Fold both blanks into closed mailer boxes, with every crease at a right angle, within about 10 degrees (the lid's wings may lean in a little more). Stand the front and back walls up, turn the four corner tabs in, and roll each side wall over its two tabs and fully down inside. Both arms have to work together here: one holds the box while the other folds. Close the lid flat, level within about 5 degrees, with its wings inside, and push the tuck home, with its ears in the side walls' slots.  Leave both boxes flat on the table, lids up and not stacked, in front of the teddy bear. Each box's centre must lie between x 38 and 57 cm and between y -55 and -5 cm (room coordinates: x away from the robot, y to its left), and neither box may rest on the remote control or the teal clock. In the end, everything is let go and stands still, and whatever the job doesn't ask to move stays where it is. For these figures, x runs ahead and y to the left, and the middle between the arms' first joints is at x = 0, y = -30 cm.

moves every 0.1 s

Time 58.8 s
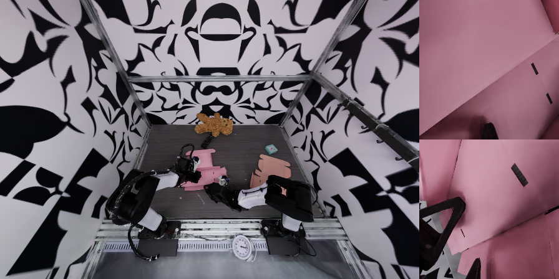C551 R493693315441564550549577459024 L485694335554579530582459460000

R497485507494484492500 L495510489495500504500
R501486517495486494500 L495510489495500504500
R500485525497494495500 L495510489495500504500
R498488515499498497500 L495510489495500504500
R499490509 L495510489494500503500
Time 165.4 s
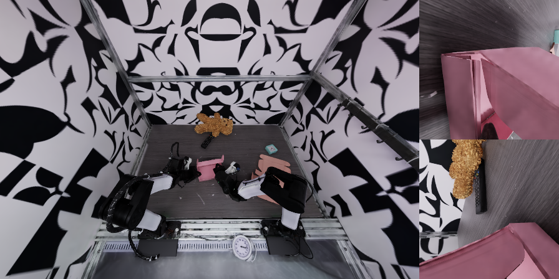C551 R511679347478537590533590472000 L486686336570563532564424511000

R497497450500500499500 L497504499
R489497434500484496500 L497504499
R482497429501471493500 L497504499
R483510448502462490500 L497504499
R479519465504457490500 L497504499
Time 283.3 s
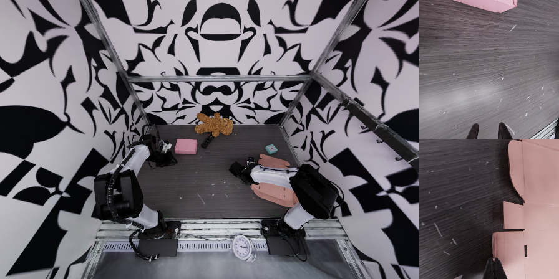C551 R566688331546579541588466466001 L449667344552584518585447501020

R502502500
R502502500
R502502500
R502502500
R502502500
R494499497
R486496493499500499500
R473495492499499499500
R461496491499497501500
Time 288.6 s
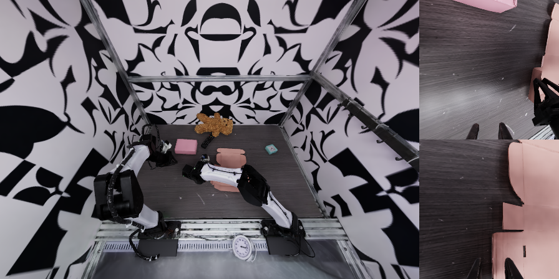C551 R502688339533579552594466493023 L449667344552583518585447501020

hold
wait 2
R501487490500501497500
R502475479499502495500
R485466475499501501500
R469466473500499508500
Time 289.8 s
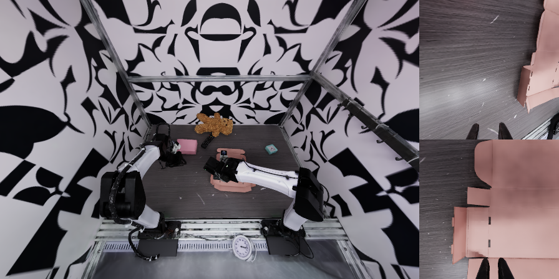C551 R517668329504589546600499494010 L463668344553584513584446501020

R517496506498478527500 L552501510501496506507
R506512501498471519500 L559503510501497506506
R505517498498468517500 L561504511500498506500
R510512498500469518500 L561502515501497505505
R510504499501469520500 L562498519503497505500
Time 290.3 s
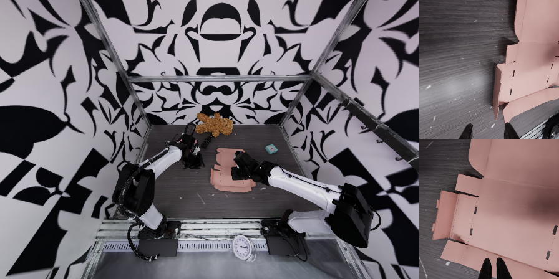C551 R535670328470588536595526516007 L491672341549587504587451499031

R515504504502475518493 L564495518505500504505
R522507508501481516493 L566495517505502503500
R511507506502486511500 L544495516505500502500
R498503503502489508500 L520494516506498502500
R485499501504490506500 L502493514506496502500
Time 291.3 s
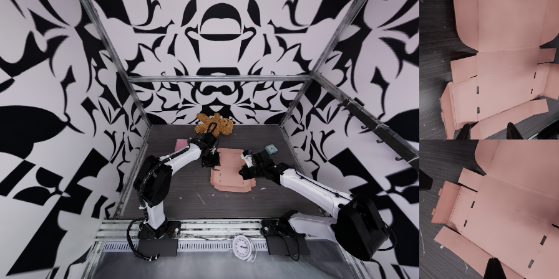C551 R542671330451581531586540532000 L511672343546589504589455494034

R497502502 L499496506
R499504500 L500498503
R500503499 L501498501
R501503499 L501498500
R501502499 L501498499
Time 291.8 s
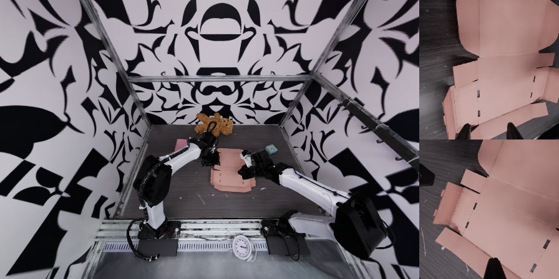C551 R541672330450581530585540533000 L511672345545589506589455494034

L501498499
L501498499
hold
L500498499
L500499499
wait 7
R498505503501500500500 L507495518502502485505
R495510507503500501500 L514490537504504471505
R494517508503500501500 L511493551504503464507
R493517509504500502500 L507503554502503465500
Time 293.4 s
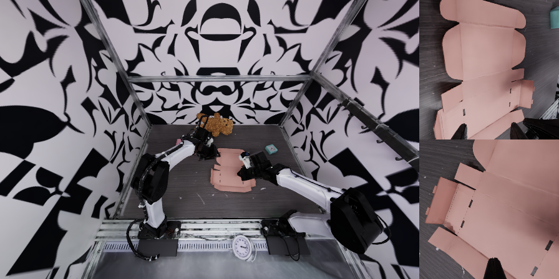C551 R541677330451582528585540533000 L511667357566575512575435494042

R491514512506500503500 L506516551500503468507
R490511515507500503500 L505519550501503470500
R491518514507500503500 L507533535502502480500
R493526513506500503500 L509547521503502489500
R496527509505500502500 L511545506501503495500
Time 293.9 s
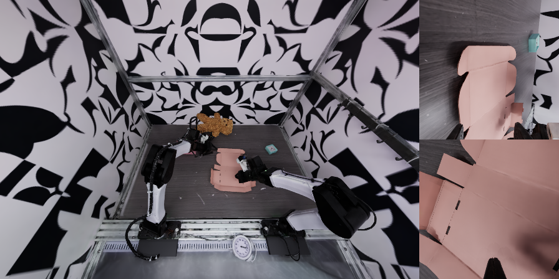C551 R540688330450582528585540533000 L509679373581557514558418496048

R496521508504500502500 L509543497498503498500
R496514508505500502500 L508540491496503499500
R497514506504500502500 L508537490496503499500
R498509505503500501500 L508532489496503499500
R499506503 L507527489496503499500
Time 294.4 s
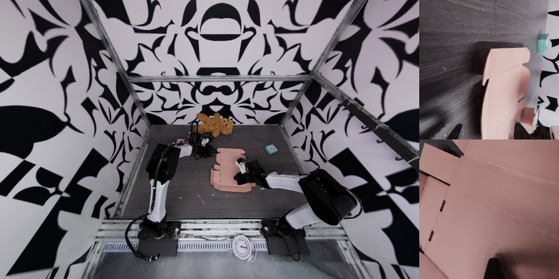C551 R539694331449581530585541534000 L510687373581556514557418496048

R502506500 L506521490496503499500
R503507499 L506518491496503499500
R503506498 L506518490496503500500
R503506498 L506518490496503500500
R503506498 L505517491496502500500
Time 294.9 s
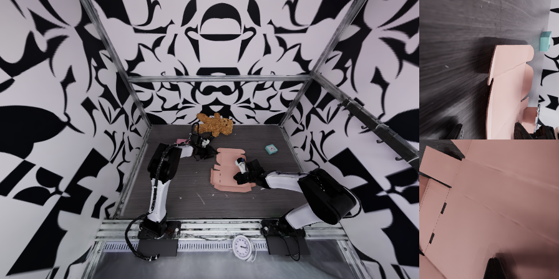C551 R539694332448580530584541535000 L511689372582556512557418497048

R503506497 L503511493497502500500
R503506497 L500508495
R503506497 L499508496
R503506497 L499508496
R503506497 L499508496
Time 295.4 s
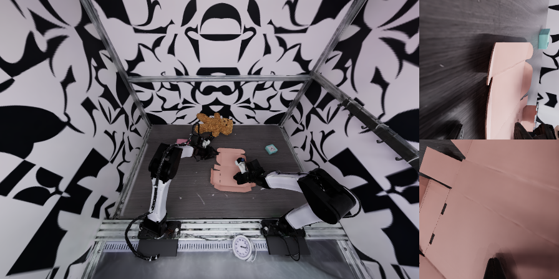C551 R539694332448580531584541535000 L512690372583555511555417496048

R503506496 L499508496
R503506496 L498508497
R503506496 L501507497
R503506496 L503507498498498502500
R503506496 L510506498498498502500
R503506496 L516506498498498502500
R503506496 L519507499499497503500
R503506496 L519507501499496504500
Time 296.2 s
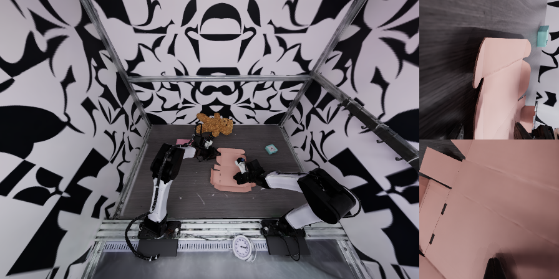C551 R539694332448580531584541535000 L517690370584554510555416495047

R503506496 L510506502501494507488
R503506496 L502505501503492510488
R503506496 L497503503503493509460
R503506496 L494500504503493507464
R503506496 L495494505502495504483
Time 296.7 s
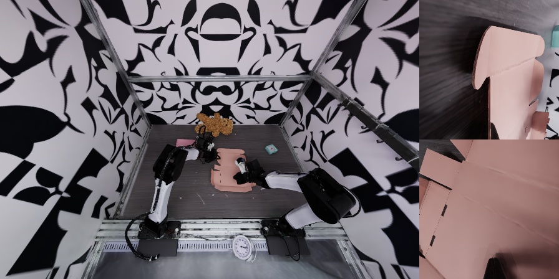C551 R539694332448580531584541535000 L519694368579561512561421497001

R504506496 L497488508504496501500
R504506496 L497488508504496501500
R504506496 L497488508504496501500
R504506496 L494489505502496506500
R504506496 L491490502501496512500
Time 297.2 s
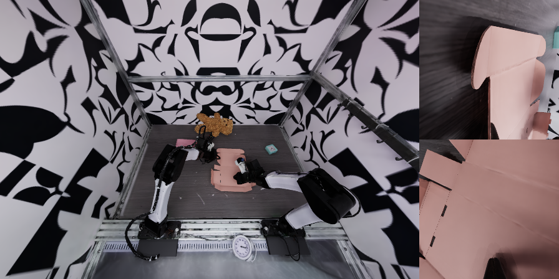C551 R538694332448580531584541535000 L518694368577563514564423497001

R504506496498500498500 L490486499501496516500
R504506495497500498500 L490483496501497519500
R504506495497500498500 L490480492501498522500
R504506495498501498500 L490477489502500524500
R505506496498501498500 L491475485503502527500
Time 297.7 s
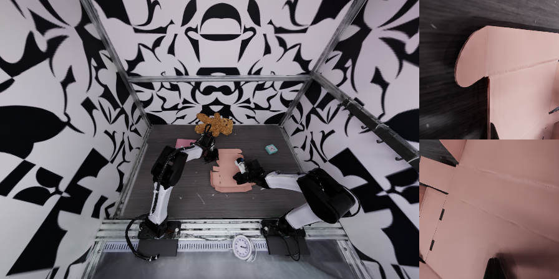C551 R538694332447579530583542536000 L515693366555581518582443501001

R505506497498501497500 L491474481503503530500
R506506497498501497500 L489476477502504535500
R506506497498501497500 L486480474500505539500
R506506497498501497500 L485483472497506545500
R506506497498501497500 L482488473496506550500
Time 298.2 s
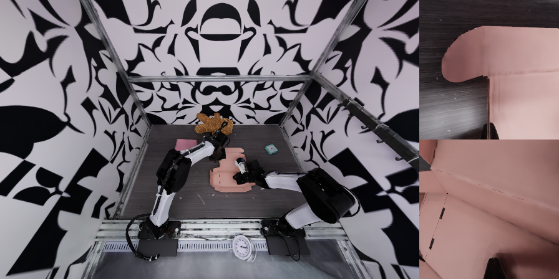C551 R538694332447579531583542536000 L517683361518596523598482497001

R506506496498501497500 L499496487499506544500
R505506495497501497500 L513499500502505535500
R505506495497501497500 L509500501500504522500
R505506494496501498500 L504500498499502512500
R504506494496500498500 L500500494498501504500
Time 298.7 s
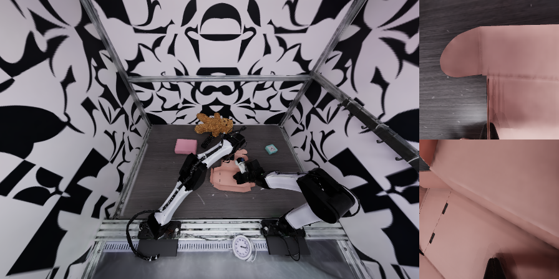C551 R538694333448579532584541536000 L521682362485595527598518491001

R504506494496500498500 L501500495
R504506493496500498500 L502500496
R504506493496500498500 L502500496
R504506493496500498500 L502500497
R504506494496500498500 L502500497
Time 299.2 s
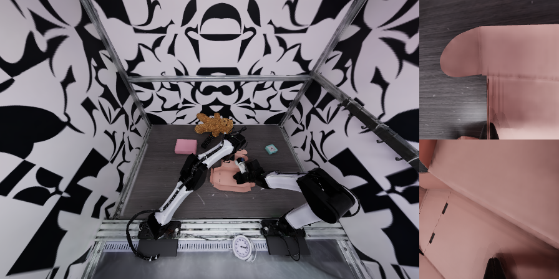C551 R538694333448579532584541536000 L521682361484595526598519491001

R504506494496500498500 L502500498
R504506493496500498500 L502500498
R504506493496500498500 L502500499
R504506493496500498500
R504506494496500498500
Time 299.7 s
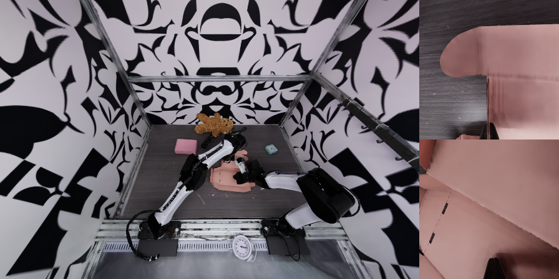C551 R538694333448579532584541536000 L521682361483595526598519491001

R504506493496500498500
R504506493496500498500
R504506493496500498500
R504506493496500498500
R504506493496500498500 L501500497
R504506494496500498500 L500500494
R504506494496500498500 L499500494
R504506493496500498500 L499501494
R504506493496500498500 L499501494
R504506493496500498500 L499501494
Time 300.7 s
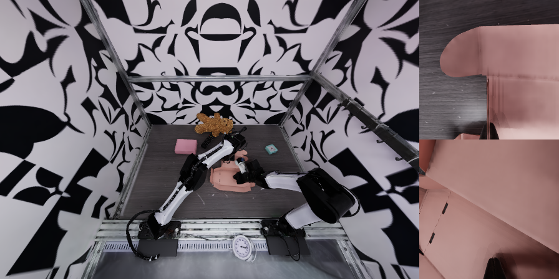C551 R538694333448579532584541536000 L521682360484595526598519491001

R504506494496500498500 L499501494
R504506494496500498500 L500501494
R504506494496500498500 L499501495
R504506493496500498500 L500501497
R504506493496500498500
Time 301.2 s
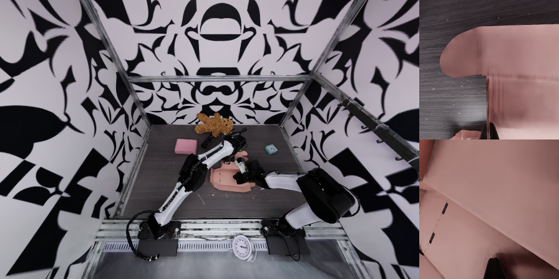C551 R538694333448579532584541536000 L521682359484595525598519491001

R504506493496500498500
R504506493496500498500
R504506493496500498500
R504506493496500498500 L500501501500500499520
R504506494496500498500 L500500501500500499520
R504506494496500498500 L499499502501499500514
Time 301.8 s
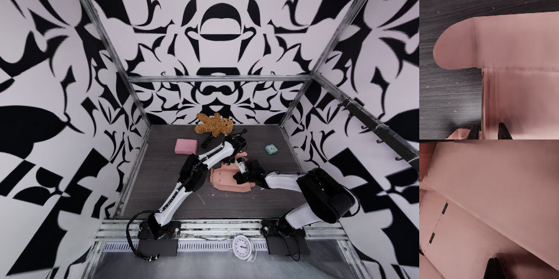C551 R538694333448579532584541536000 L521684357484596523597519488019

R504506494496500498500 L498494507502498500500
R504506493496500498500 L496494508503498500500
R504506493496500498500 L497494508503498500500
R504506493496500498500 L508483507501501490514
R504506493496500498500 L520470507500505479514
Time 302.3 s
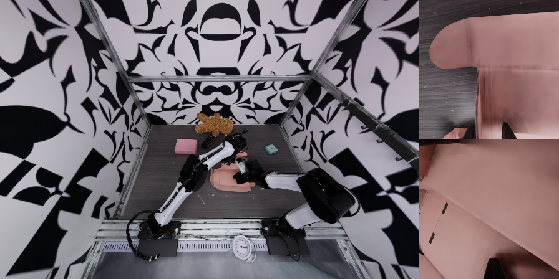C551 R538694333448579532584541536000 L523683357487597523598516487029

R504506493496500498500 L521455507500506464514
R504506493496500498500 L516441507501505452507
R504506494496500498500 L489443491501502452484
R504506494496500498500 L471451479503499455481
R504506493496500498500 L474472460507497464479
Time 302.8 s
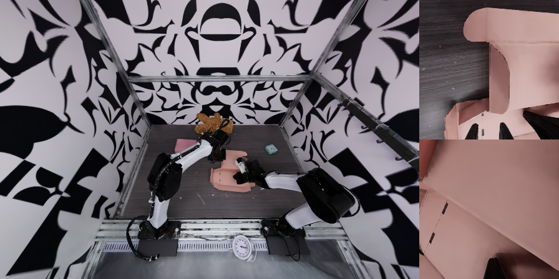C551 R538694333448579532584541536000 L512670350528594519596474491018

R504506493496500498500 L489485453511495470489
R504506493496500498500 L499499443511497476484
R504506493496500498500 L499507434508500481490
R504506494496500498500 L503501458506500485500
R504506494496500498500 L509492486505499488500
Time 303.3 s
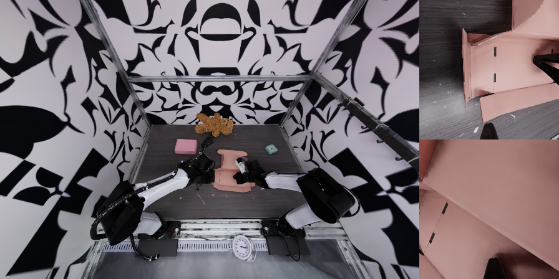C551 R538694333448579532584541536000 L503675323542588523591459491000

R504506493496500498500 L515487508506498490500
R504506493496500498500 L512491508504499492500
R504506493496500498500 L508494506503499494500
R504506494496500498500 L506496504502500495500
R504506493496500498500 L505498502501500497500
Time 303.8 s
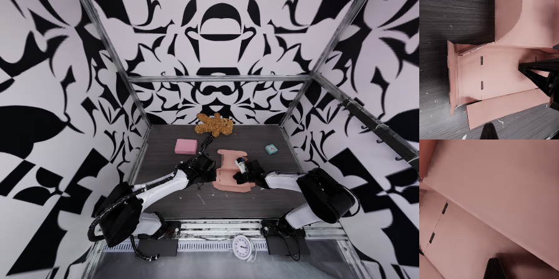C551 R538694333448579532584541536000 L506672326548583528588453490000

R504506494496500498500 L503499500
R504506493496500498500
R504506494496500498500
R504506493496500498500
R504506493496500498500
R504506493496500498500
R504506493496500498500
R504506494496500498500 L515497493510489490500
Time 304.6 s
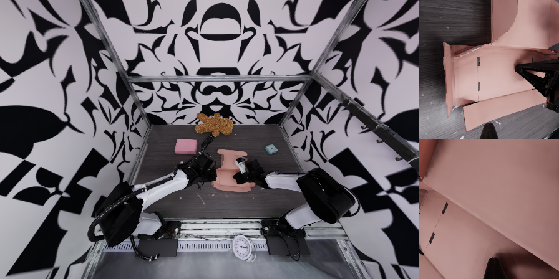C551 R538694333448579532584541536000 L507672326549582528587451490000

R504506494496500498500 L531493488521477481500
R504506493496500498500 L541499466523477478500
R504506493496500498500 L547497460523480476500
R504506493496500498500 L540498479518485479500
R504506494496500498500 L533505495513490485500
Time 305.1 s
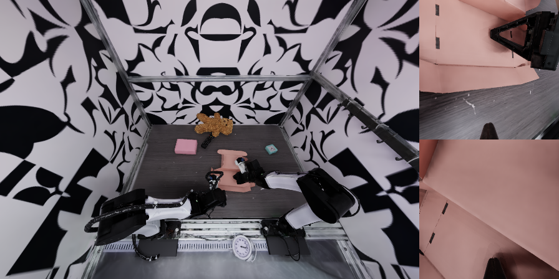C551 R538694333448579532584541536000 L521680304559567546579440487000

R504506494496500498500 L525510509510492489500
R504506494496500498500 L523512509509494491500
R504506493496500498500 L516513506507496494500
R504506493496500498500 L510513506505497496500
R504506493496500498500 L504512508504498497500
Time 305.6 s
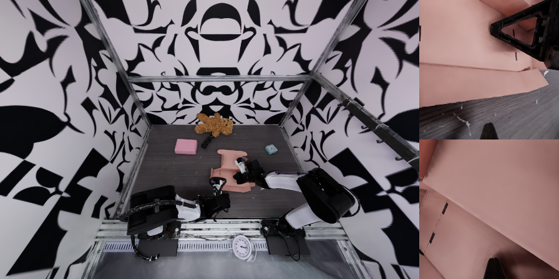C551 R538694333448579532584541536000 L527688305560562551577437486000

R504506493496500498500 L502515508503499499500
R504506493496500498500 L501513515
R504506493496500498500 L502510522502500501500
R504506494496500498500 L501504524502499502500
R504506494496500498500 L502501521502499503500
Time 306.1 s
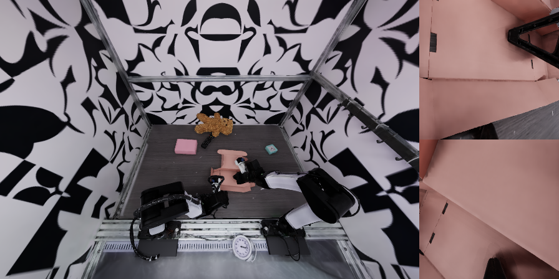C551 R538694333448579532584541536000 L526694310559562552577438488000

R504506494496500498500 L504496514501501504500
R504506493496500498500 L502496512499501506500
R504506493496500498500 L502493514498500506500
R504506493496500498500 L503487516498500505500
R504506493496500498500 L505484518499500503500
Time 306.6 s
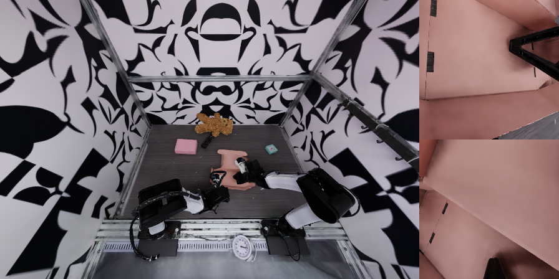C551 R538694333448579532584541536000 L526693313556567549580441489000

R504506493496500498500 L507483518
R504506494496500498500 L507486517
R504506494496500498500 L506487516502500500500
R504506493496500498500 L505489512
R504506493496500498500 L504490510
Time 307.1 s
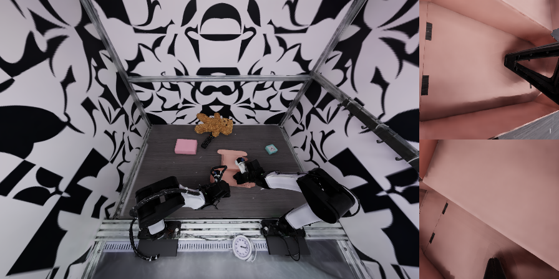C551 R538694333448579532584541536000 L527691317555568548581442491000

R504506493496500498500 L505490508
R504506494496500498500 L505490508
R504506494496500498500 L505490508
R504506493496500498500 L505490508
R504506493496500498500 L505490507
